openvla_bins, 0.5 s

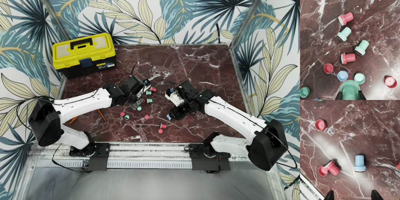R 124 67 836, -36 31 88, 75 -47 47, 43. L -64 -8 861, 25 1 97, 69 70 -19, 17. Camera 879, -2 -46 -89

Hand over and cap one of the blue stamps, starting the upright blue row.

126 137 140 141 131 119 123 126 133 136 112 129 127 0
